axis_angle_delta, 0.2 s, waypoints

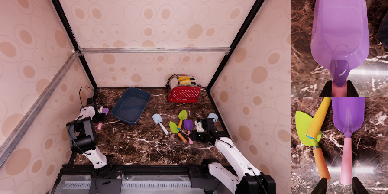R 206 -264 83, 36 19 -91, -10 -97 -24, 38. L 338 410 71, 23 2 -97, 3 -100 -1, 19. Camera -120 67 905, 64 0 -77, 0 -100 0

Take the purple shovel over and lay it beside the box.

right position: -0.4 -0.1 -0.3; rotation: -0.31 0.95 0.00 0.8; gripper: 3.8
left position: -0.5 -0.4 -0.6; rotation: -0.82 0.33 0.47 1.3; gripper: 0.0
